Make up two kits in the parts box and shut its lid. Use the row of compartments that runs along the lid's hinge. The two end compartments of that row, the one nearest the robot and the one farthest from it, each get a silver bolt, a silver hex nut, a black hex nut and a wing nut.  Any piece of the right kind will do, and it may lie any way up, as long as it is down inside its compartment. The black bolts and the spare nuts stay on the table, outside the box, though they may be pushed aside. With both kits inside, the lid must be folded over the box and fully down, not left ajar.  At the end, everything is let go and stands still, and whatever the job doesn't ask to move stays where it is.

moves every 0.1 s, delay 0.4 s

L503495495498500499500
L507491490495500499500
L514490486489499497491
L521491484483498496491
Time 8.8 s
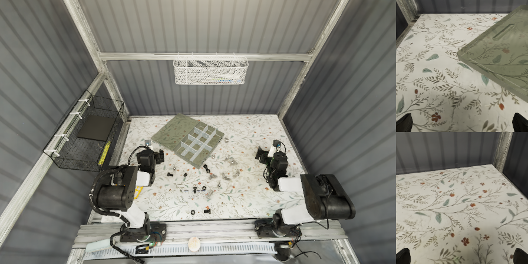C550 R602693379518528594598501481094 L434704382482544588598508516095

L523498484477497495488
L522503482474496494492
L520508477471495495489
L520510474470495495492
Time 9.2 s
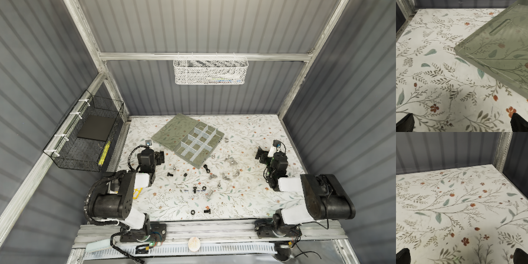C550 R602693379518528594598501481094 L439702378484552584599507515087

L520508473470495495489
L520508473470495495492
L521512471469495495489
L523513469468496495492
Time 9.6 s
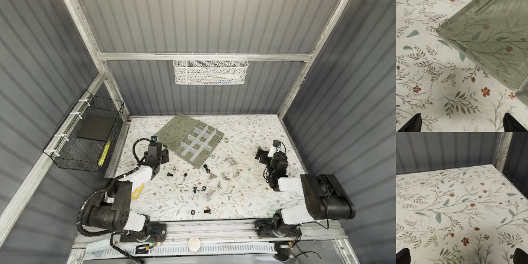C550 R602693379518528594598501481094 L448701375488571570599504514073

L524511468469496494489
L524508468469496494492
L524508468469497494489
L523508469470497494493
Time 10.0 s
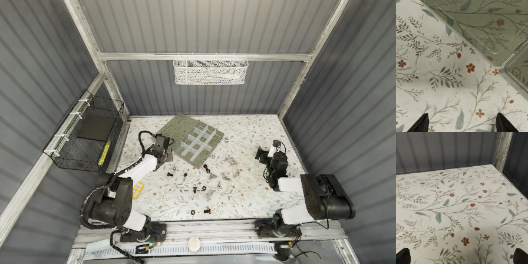C550 R602693379518528594598501481094 L455702370490586549599502516060

L516507472476498496500
L510510475482498497500
L507512480486498498500
L506513485488499499500
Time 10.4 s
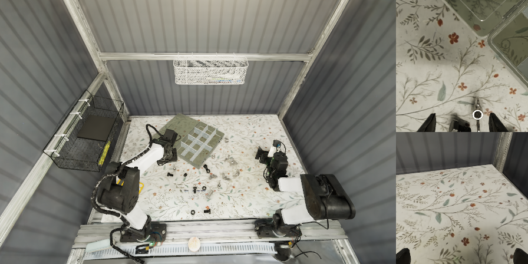C550 R602693379518528594598501481094 L463704366495596526598500518047

L506513488490499499500
L506509491492499499500
L505504493494499499500
L503504494495500500500
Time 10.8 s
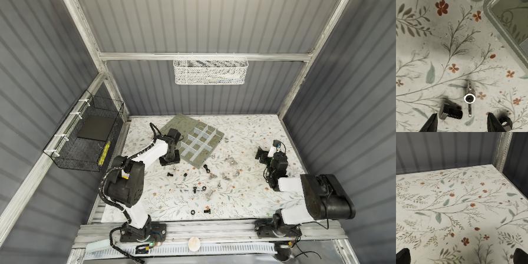C550 R602693379518528594598501481094 L466708361497599513598500520047

L502506495496500500500
L502507496497500500500
L502508496497500500500
L501507495496500500500
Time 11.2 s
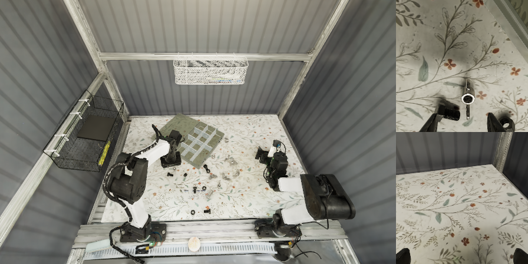C550 R602693379518528594598501481094 L467711360498600509598500521047

L500507493496500501500
L500506492495500501500
L500505492496500501500
L500505491496500501500
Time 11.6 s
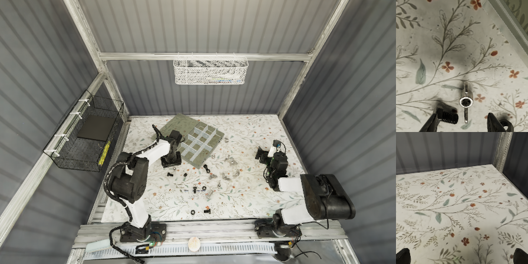C550 R602693379518528594598501481094 L467711361498600510598500521047

L500505492496500501500
L499505492496500501500
L498504492496500501500
L498502493497500500500
L499501495
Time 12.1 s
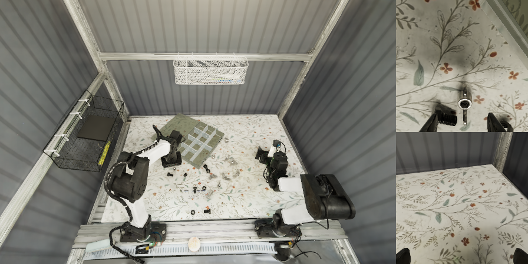C550 R602693379518528594598501481094 L468712361498600510598500521047

L499500497
hold
hold
hold
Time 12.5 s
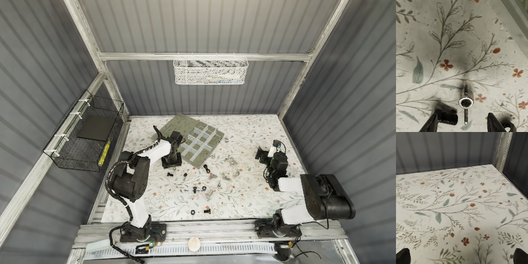C550 R602693379518528594598501481094 L467713359498600507598501521047

hold
L502510502
L505520503
L504527504
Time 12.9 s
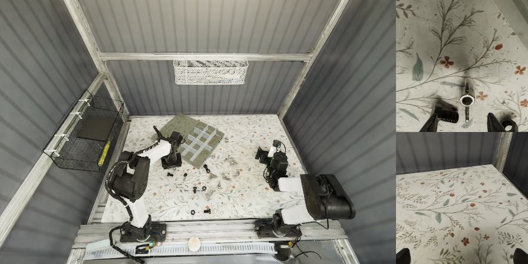C550 R602693379518528594598501481094 L468713359498600506598501520047

L504528506
L504518508
L505508509503500499500
L505502509503500499500
L504501507
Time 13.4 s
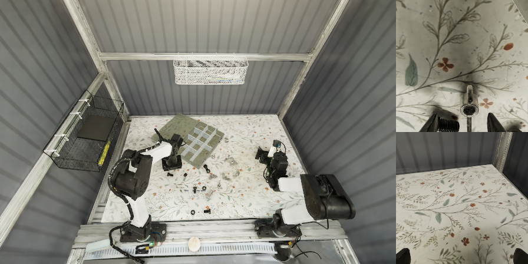C550 R602693379518528594598501481094 L467720357497600503598502520047

L504501506
L504500507
L503500506
L502499505
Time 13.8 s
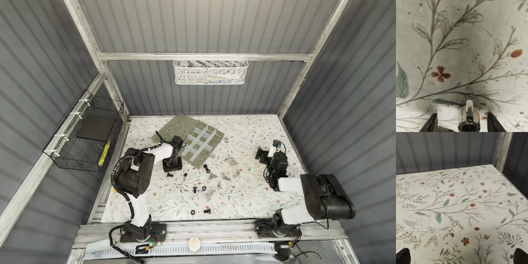C550 R602693379518528594598501481094 L467722358497600504598502520047

L502499505502500500460
L502499505502500500460
L501499503501500500473
L498499502500500501483
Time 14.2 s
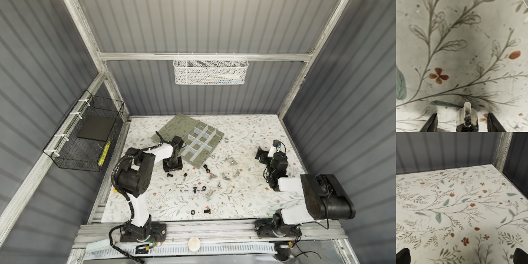C550 R602693379518528594598501481094 L468722358498600504598502520047

L498499501500500501483
L498499501500500501483
L498489499
L498479498
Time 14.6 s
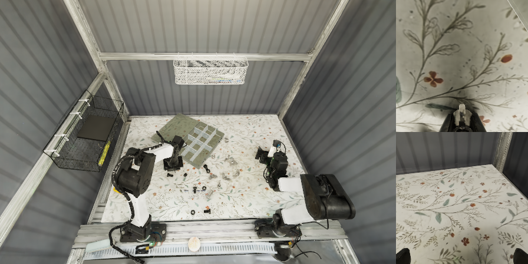C550 R602693379518528594598501481094 L469722359498600505598500520018

L498458499500501500490
L499440499501503500490
L500432506503509498490
L501434510503517496490
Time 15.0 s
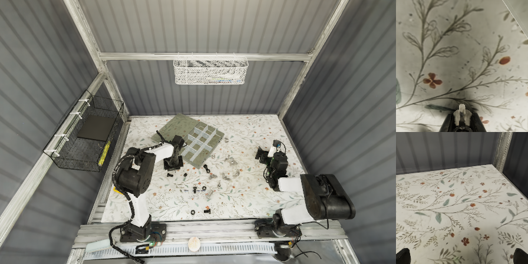C550 R602693379518528594598501481094 L469721360498600505598501520018

L501452511502522496490
L500467510500525495490
L501477511500527495490
L503483514500528494490
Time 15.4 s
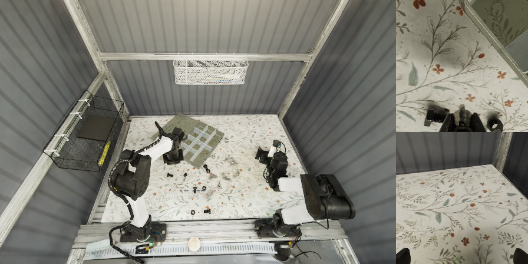C550 R602693379518528594598501481094 L471704365500599510599498515018

L506487517500529494490
L507487518501530493490
L507485519502530493490
L507484519502530492490
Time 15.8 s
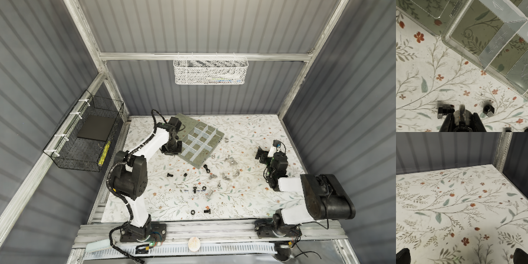C550 R602693379518528594598501481094 L471695371507599513600494493018

L506487511501522493490
L506489508501521494490
L507490505500520494490
L507489509501519494490
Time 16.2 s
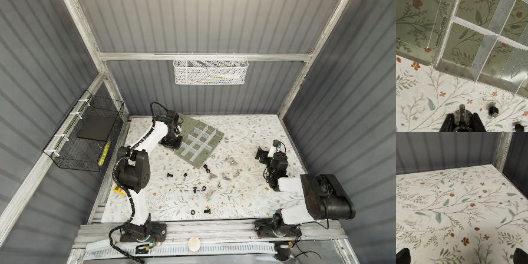C550 R602693379518528594598501481094 L472692380515598512594490468018

L506492509501517494490
L505495505501515494490
L505496504500513494490
L504496502500510495490
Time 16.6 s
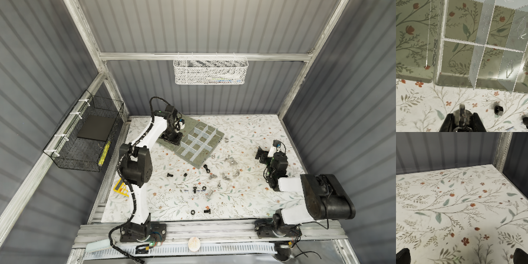C550 R602693379518528594598501481094 L474690385520597510586487451018

L504498501500508495490
L504500499500506495490
L504502499500505495490
L504502500500503496490
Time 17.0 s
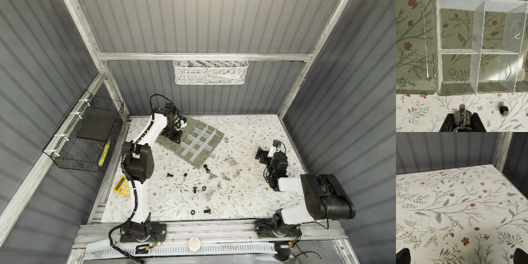C550 R602693379518528594598501481094 L474690387523597508580486442018

L503501500500503496490
L503501500500502496490
L503500500500502496490
L503500500500502496490
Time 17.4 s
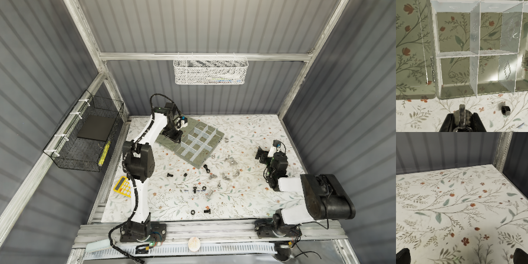C550 R602693379518528594598501481094 L475691387525597507578485439019

L503499500500502496490
L502500500500502497490
hold
hold
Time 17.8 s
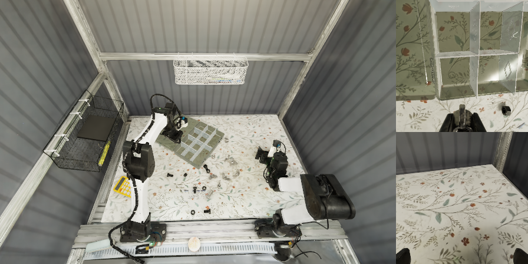C550 R602693379518528594598501481094 L475691387525597507578484439019

hold
hold
hold
hold
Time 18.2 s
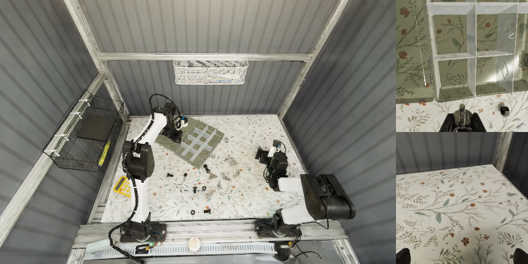C550 R602693379518528594598501481094 L475691388528596507576482438019

L500514500
L500526501
L503537502
L505539505
L508539509504499499490
